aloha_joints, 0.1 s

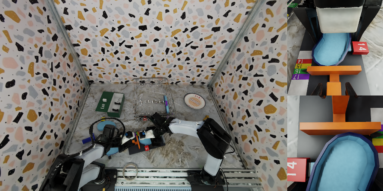R joints 47 108 62 -27 -28 -54, 204 22 28, -14 51 -85, 97 26 -1, 86. L joints -14 68 12 4 48 42, 182 128 57, 22 -83 -52, -96 -27 1, 30. Camera -110 67 870, 64 -1 -77, 1 -100 2
[-0.252, 1.183, 0.206, 0.073, 0.837, 0.728, 0.32, 0.812, 1.880, 1.075, -0.468, -0.480, -0.936, 0.92]

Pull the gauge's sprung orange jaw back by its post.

[-0.252, 1.183, 0.206, 0.073, 0.837, 0.728, 0.30, 0.806, 1.856, 1.067, -0.492, -0.445, -0.926, 0.89]
